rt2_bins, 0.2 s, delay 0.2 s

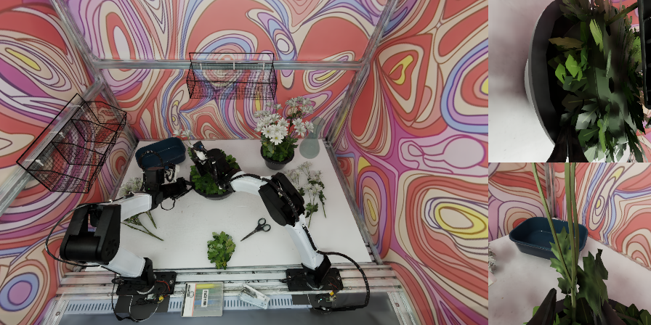R 467 157 159, 69 67 -27, 71 -71 4, 31. L 364 175 90, 55 -64 -54, -5 -67 74, 4. Camera -145 -34 857, 64 -2 -77, -2 -100 1

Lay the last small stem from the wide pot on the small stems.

0 129 129 128 128 128 127 213 128 128 128 128 128 128 246
